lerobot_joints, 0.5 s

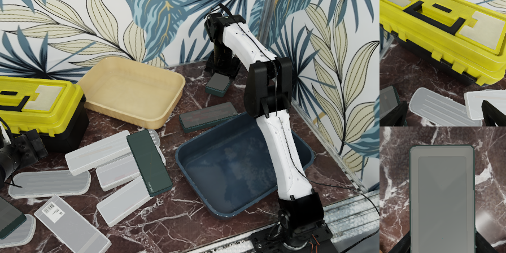R joints 0 148 147 -75 11 41, 547 -333 71, 23 -19 -96, -68 -74 -2, 67. L joints -9 62 43 -19 -12 -15, 338 285 176, 79 9 -61, 16 -98 7, 95. Camera -134 10 704, 61 -20 -77, -30 -95 1
{"right_j1.pos": 0.1, "right_j2.pos": 148.2, "right_j3.pos": 146.7, "right_j4.pos": -74.5, "right_j5.pos": 11.3, "right_j6.pos": 41.4, "right_grip.pos": 70, "left_j1.pos": -8.8, "left_j2.pos": 62.4, "left_j3.pos": 43.2, "left_j4.pos": -18.6, "left_j5.pos": -12.3, "left_j6.pos": -14.9, "left_grip.pos": 100}

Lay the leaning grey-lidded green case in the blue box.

{"right_j1.pos": 1.4, "right_j2.pos": 138.3, "right_j3.pos": 146.6, "right_j4.pos": -81.9, "right_j5.pos": 13.6, "right_j6.pos": 45.9, "right_grip.pos": 59, "left_j1.pos": -8.8, "left_j2.pos": 62.4, "left_j3.pos": 43.2, "left_j4.pos": -18.6, "left_j5.pos": -12.3, "left_j6.pos": -14.9, "left_grip.pos": 100}
